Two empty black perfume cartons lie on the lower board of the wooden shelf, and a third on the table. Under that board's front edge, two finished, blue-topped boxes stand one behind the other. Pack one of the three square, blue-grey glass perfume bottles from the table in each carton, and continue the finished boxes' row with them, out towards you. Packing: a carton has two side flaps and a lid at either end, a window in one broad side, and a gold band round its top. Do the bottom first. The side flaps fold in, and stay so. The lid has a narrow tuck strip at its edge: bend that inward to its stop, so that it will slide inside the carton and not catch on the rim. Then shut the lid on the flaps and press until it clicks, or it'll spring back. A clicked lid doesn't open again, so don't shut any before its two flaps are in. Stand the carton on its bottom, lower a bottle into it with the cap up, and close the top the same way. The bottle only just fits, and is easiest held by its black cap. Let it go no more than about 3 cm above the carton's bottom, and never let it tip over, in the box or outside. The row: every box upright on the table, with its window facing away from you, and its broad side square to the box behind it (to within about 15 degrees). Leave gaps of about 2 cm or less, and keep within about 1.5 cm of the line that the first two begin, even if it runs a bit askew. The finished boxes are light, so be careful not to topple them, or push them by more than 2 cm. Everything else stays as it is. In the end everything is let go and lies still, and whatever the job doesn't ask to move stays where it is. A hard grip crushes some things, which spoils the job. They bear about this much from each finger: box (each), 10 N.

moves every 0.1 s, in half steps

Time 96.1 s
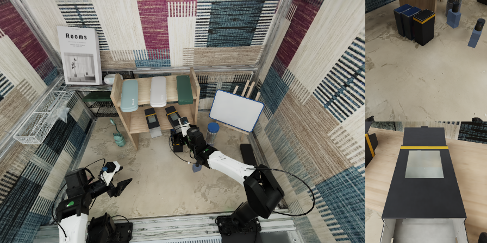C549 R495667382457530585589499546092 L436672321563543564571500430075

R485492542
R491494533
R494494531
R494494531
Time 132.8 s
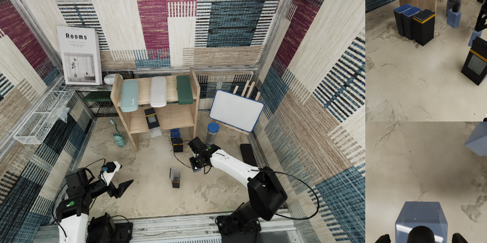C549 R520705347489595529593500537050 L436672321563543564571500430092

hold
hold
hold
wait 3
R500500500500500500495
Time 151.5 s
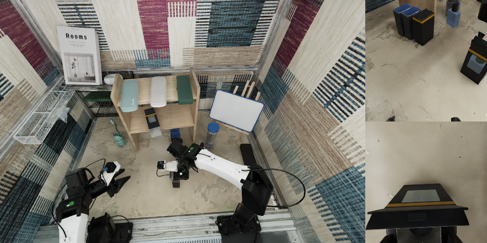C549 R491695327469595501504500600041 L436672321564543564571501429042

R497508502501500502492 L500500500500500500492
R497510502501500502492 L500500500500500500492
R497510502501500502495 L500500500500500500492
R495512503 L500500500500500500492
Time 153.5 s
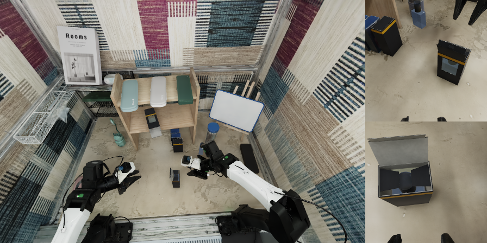C549 R505692330427568509510497599032 L453675321577547543546506411023

R449530493519480591500 L615554547514548527500
R456570474497484580500 L617552543518552526500
R466542482494488558500 L578518539524534517500
R477502494501492540500 L537492536527516508500
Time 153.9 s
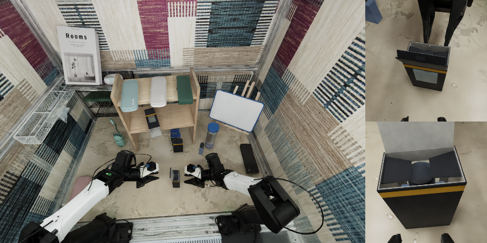C549 R501707326411545503506506600032 L470687324579558519519506402023

R480460506513494533500 L504474527526502502500
R484454509517494525500 L498478518520498501500
R493474500509496516500 L496482515516498501500
R497486495504496509500 L496486512513496501500
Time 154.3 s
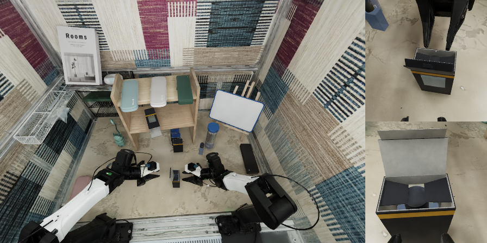C549 R499702328407536504504500600032 L470685325580557522518513402023

R500492493502496506500 L498488511510498500500
R502498492 L498492508506498501500
R503502493 L499496506
R502502496
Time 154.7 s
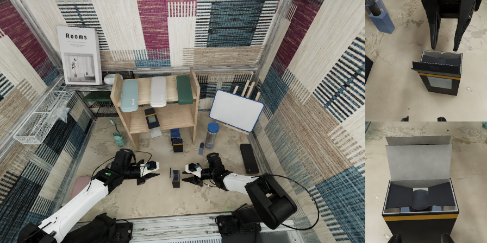C549 R499701327406534503503500600032 L470684327579556525518517403023

hold
hold
hold
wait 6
R500502500500502500540
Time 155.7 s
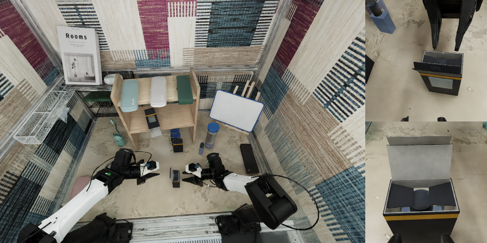C549 R499701327406533503503500600041 L470683327579556525519517403023

R500502500500502500540
R500502500500502500538 L501504497
R498500501500502500517 L501504497
R499498503500502500508
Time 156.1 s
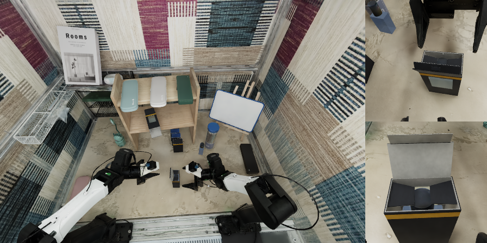C549 R499702327406534503503501600088 L470683327579556525519517403023

hold
hold
hold
R485502506507498507500
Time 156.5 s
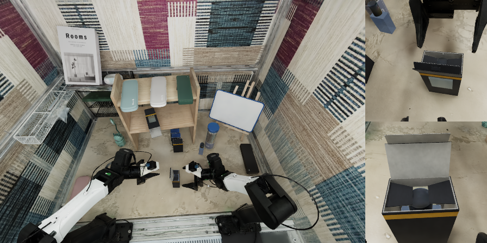C549 R499701327406533504504500600088 L470683327579556525519517403023

R469504511515496514500
R459516511511496516500
R457520505507494514500
R465506505509496513500
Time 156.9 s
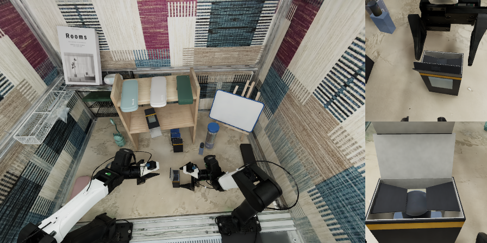C549 R494706328404529502502499600088 L470683327579556525519517403023

R475500505507498510500
R478502503503498508500
R483512500
R484518499497498502500
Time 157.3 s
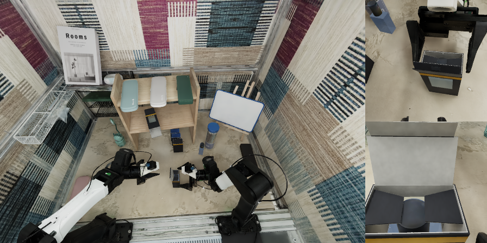C549 R492707328403526502502498600088 L470683327579556525519517403023

R484516499
R484516499497496502500
R483514497
R487510499
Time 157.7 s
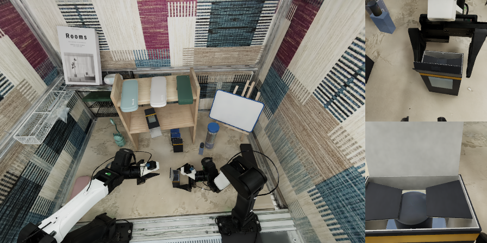C549 R491710328403526501501500600088 L470684327579556525519517403023

R488502501
R491498501
R491500501
R491502501
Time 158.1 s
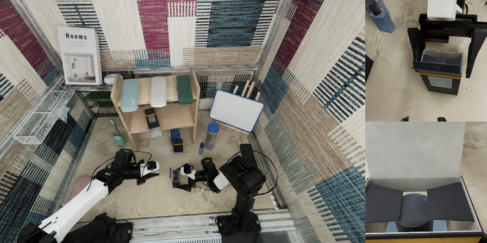C549 R491710328403525501501500600088 L470684327579556525519517403023

R491502501
R493502500
R494500499
hold
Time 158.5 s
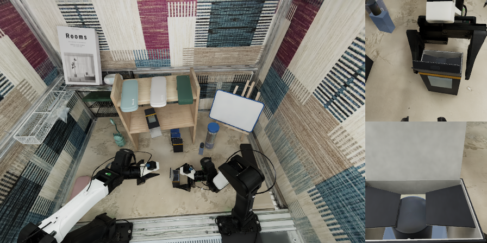C549 R490710328403525501500499600088 L470684327579556525519517403023

hold
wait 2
R500500500499500498495 L520516501492506503500
R500500500499500498495 L543530502485512506500
R501502497499500498495 L559536505481516508500
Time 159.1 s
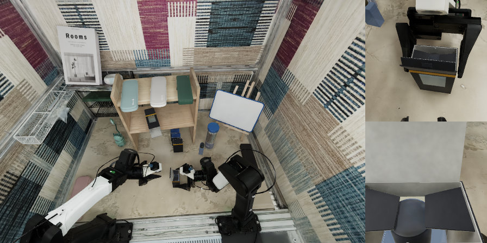C549 R489710328403525500500499600083 L473690326578561517514509401023

R501502497497500499495 L567518512486516505500
R501502497497500499495 L561490519498514501500
R502502499497500499495 L556476518503512498500
R502502499499500498495 L546464514508510494500
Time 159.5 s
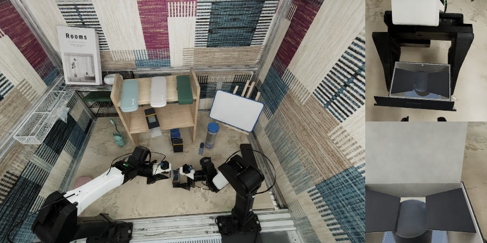C549 R489710328403525500500500600076 L482693326577563505505503400023

R502502499499500498495 L539456514512508492500
R502500499500500500495 L532444512515506490500
R502498499500500500495 L532432512518506488500
R500498500501500502495 L541446511513508491500
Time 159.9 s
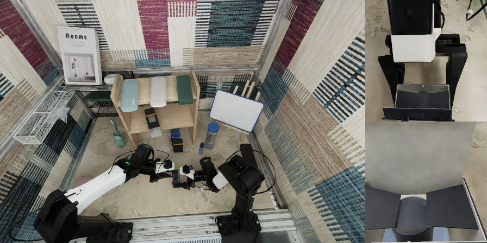C549 R489710328403525500500501600068 L486688326579561505501507400023

R500498500501500502495 L550462509510510493500
R500498500501500502495 L538486510503508498500
R500498500501500502495 L521512510497502502500
R501498502501500502495 L502514511497498502500
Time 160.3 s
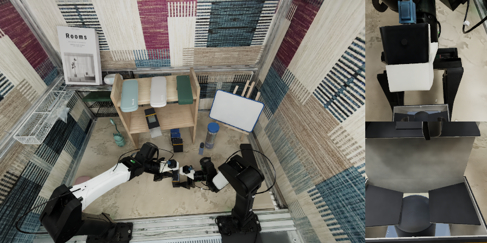C549 R489710328403525500500501600061 L491688326579561501497506400023

L495510511498496501500
L490514510498494504500
L486520507495494503500
L480528506495492506500
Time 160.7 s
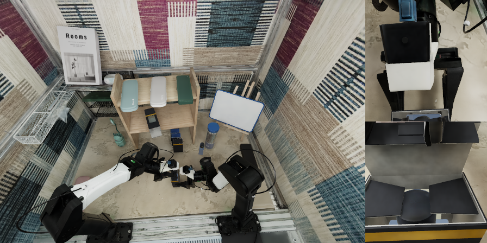C549 R489710328403525500500501600061 L491688326580561501497505400023

L474536508491492508500
L476536507492492510500
L477536506493492512500
L489520505500494510500
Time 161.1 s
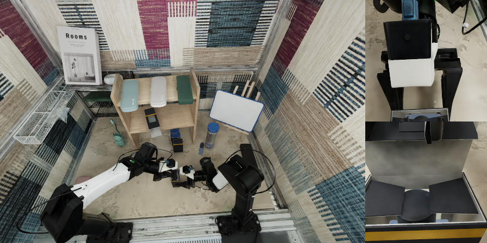C549 R489710328403525500500500600061 L490688326581559500497504400023

L499502506503496508500
L496482505509496503500
L495460506516494499500
L467458508518486498500
L446460506517482496500
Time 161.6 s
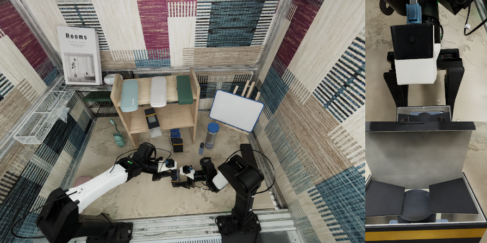C549 R489710328403524500500500600061 L488685326581558505499509400023

L451474502512484497500
L452494508506484501500
L461510507501486504500
L460518508498486504500
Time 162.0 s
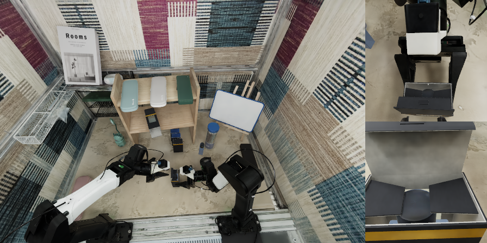C549 R489710328403524500500500600061 L481685326580558512507510401023

L470508506499490503500
L485506506499494503500
L495506503
L497510502498498504500
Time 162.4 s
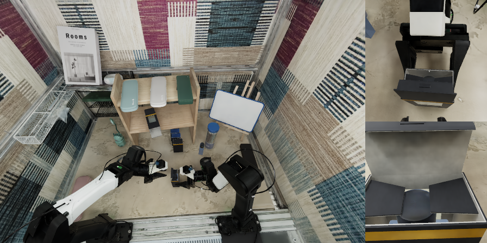C549 R489710328403524500500500600061 L479687326579560513509508401023

L496516505
L497516507496498505500
L499518506496498505500
L497518507496498505500
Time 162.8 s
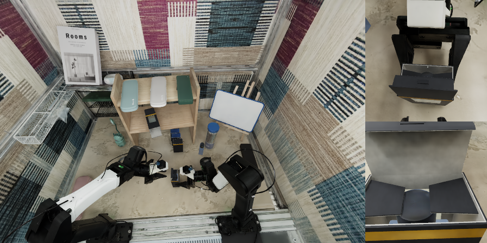C549 R489710328403524500500500600061 L479690326578561511509506401023

L497510507
L499506506
L499502506
L499500506
L499500506
L499500506
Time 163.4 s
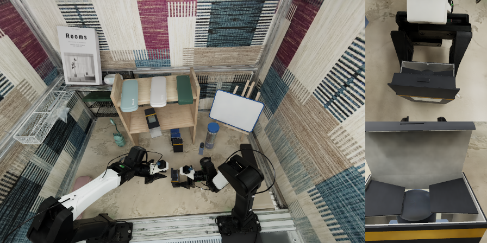C549 R489710328403525499500500600061 L479691327578562510510505401023

L498500504
L498498504
hold
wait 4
L512494504500506500495
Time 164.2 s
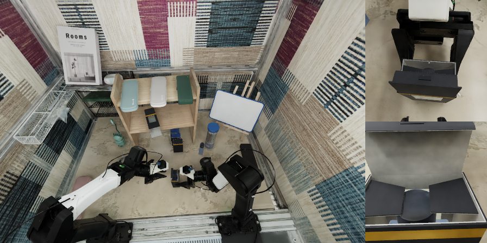C549 R489710328403525499500500600061 L478692327577563511510505401022

L527492504500510500495
L538490503500514500495
L542490498499516498495
L543494492499516498495
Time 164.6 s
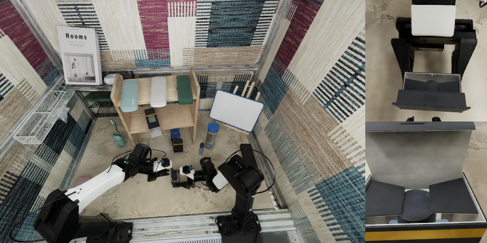C549 R489710328403525499500500600061 L483691329577564507506504400014

L543496492499514498495
L540500492499514498495
L539502493497514499500
L534508496496512501500
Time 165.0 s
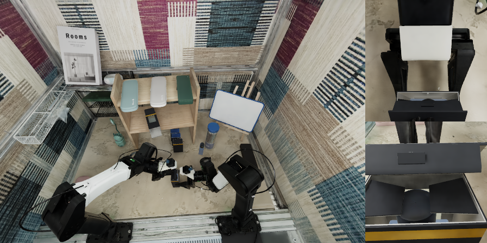C549 R489710328403525500500500600061 L488693328576565501500502400007

L531512496496510501500
L524518493494508502500
L522518493494508502500
L513518494494506502500
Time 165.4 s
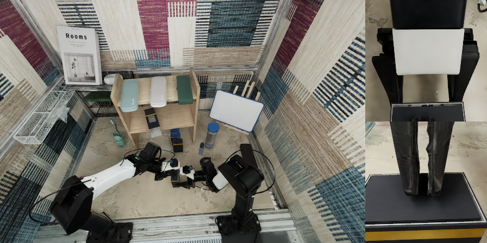C549 R489710328403525500500500600061 L490696328575566498498498400007

L505520494494504502500
L502520492494502502500
L502520492494502502500
L500520490494502502500
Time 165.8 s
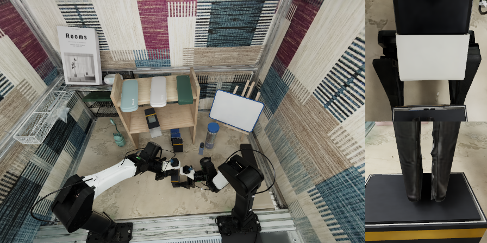C549 R489710328403525500500501600061 L491696329575566497498498400007

L500522490495502503500
L499506491498502501500
L499488491503502498500
L489468491510500493500
L480450492515498490500
L463444492518492488500
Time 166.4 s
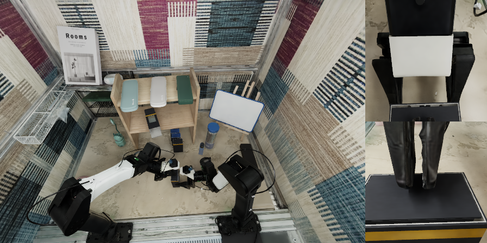C549 R489710328403525500500500600061 L490693328576565499498501400007

L455446494516488489500
L451462495513488491500
L469474497510492493500
L475482495508494494500
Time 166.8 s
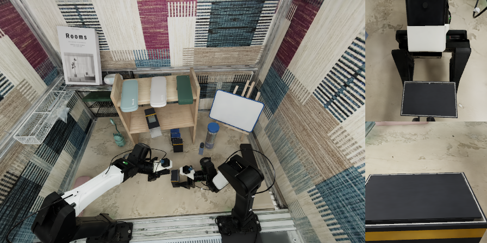C549 R489710328403525500500500600061 L483688328578562508505507400007

L478484496507494495500
L476480497508494494500
L480476499509494496500
L482478498509496496500
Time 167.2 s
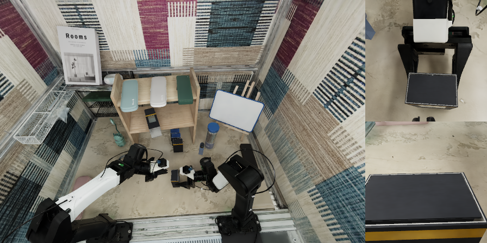C549 R489710328403525500500500600061 L480686328579560512508509401007

L482484495507496495500
L479488495507496495500
L481488494505496497500
L488486493507498495500
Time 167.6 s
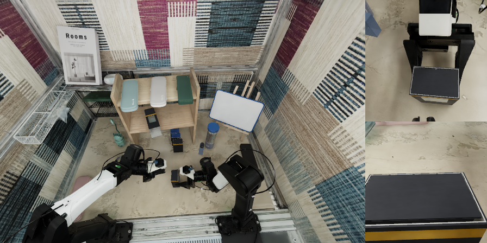C549 R489710328403525500500500600061 L477686328579560515511510401007

L494486495505500497500
L495490493
L498490494
L498490494
L498490494
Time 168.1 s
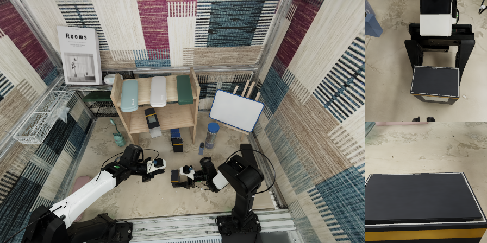C549 R489710328403525500500500600061 L477685328579559516512511401006

L499492496
L499496496
hold
hold
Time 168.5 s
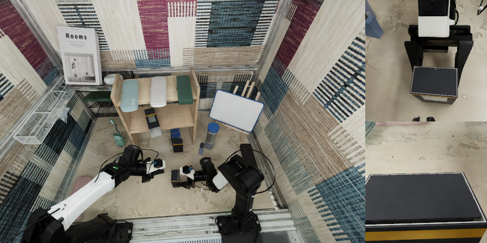C549 R489710328403525500500500600061 L476684327579559517512512401006

hold
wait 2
R502482496495500496500 L464478493505488494500
R504466495492502491500 L426460488512474489500
R506442508496510491500 L395454475504458485500
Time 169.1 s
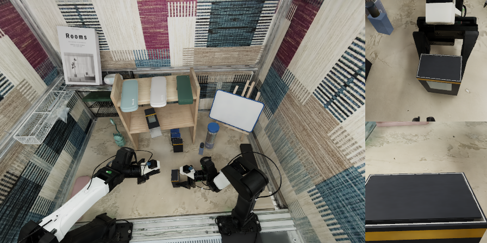C549 R490707327403526500500501600061 L469681327579555527521517404006

R506432527500520490500 L390458466492450481500
R509452545496542483500 L392478460474448476500
R513476554490562475500 L395494456464446472500
R515496557485578474500 L387494466469442473500
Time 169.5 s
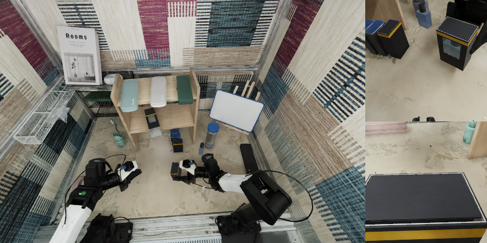C549 R491696332406530518518498598061 L448673323572546552553513416006

R520506564485586474500 L379488476479438473500
R527512571486594480500 L424492482485460481500
R532510575489600484500 L474500484488486486500
R535500576497602492500 L515496483493508490500
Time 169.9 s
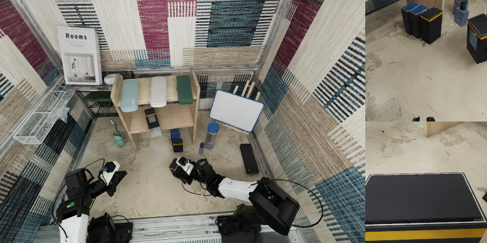C549 R492699338423542549553499585061 L434673322561544567573502432006

R533488577503604498500 L513494491497508495500
R533478579510604508500 L508494494498506497500
R533478579515604511500 L508494497
R538482573520604515500 L504492499
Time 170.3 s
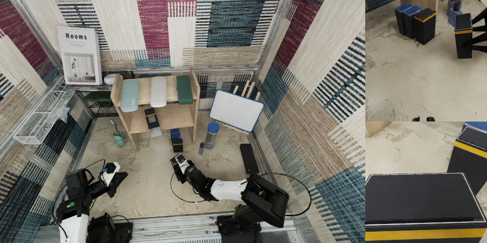C549 R494702345452543576583494555061 L436673321563543564571500430006

R539476568528602520500 L501492502
R526476562531594525500 L499494503
R515476557531586527500
R513472540524562525500
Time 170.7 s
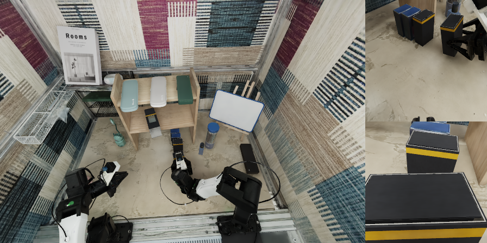C549 R495704353484534593598494519061 L436672321564543564571500429006

R516466523519542521500
R520466511515526514500
R512474507511518509500
R505478504508512509500
